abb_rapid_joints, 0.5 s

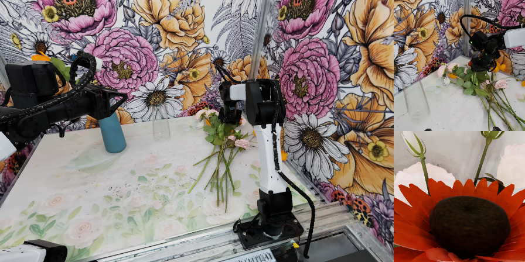R joints -2 125 100 -41 13 26, 513 -368 78, 40 -25 -88, -53 -85 0, 20. L joints -27 57 63 -16 23 3, 269 91 393, 63 -76 -16, -77 -64 1, 46. Camera -284 7 633, 80 -20 -57, -25 -97 0
T_ROB_R: MoveAbsJ [-2.4,124.9,100.0,-40.8,13.4,26.0], vmax, fine, tool0;
T_ROB_R: g_MoveTo 20.4;
T_ROB_L: MoveAbsJ [-26.6,57.1,63.3,-16.4,23.3,2.8], vmax, fine, tool0;
T_ROB_L: g_MoveTo 45.8;

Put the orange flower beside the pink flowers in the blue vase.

T_ROB_R: MoveAbsJ [-2.9,125.3,99.6,-40.8,12.5,25.3], vmax, fine, tool0;
T_ROB_R: g_MoveTo 21.6;
T_ROB_L: g_MoveTo 45.0;
